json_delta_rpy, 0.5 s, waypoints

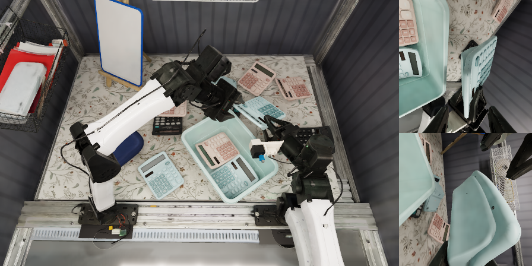R 244 -220 230, 85 52 -13, 21 -9 97, 26. L 258 -118 288, 14 -67 -73, 59 -54 60, 44. Camera -126 -18 870, 46 1 -89, 1 -100 0

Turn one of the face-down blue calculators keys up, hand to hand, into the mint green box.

{"right": {"grip": 0.00}, "left": {"position": {"x": 1.7, "y": -45.7, "z": -43.9}, "rotation": {"roll": -1.6, "pitch": 2.3, "yaw": -2.5}}}
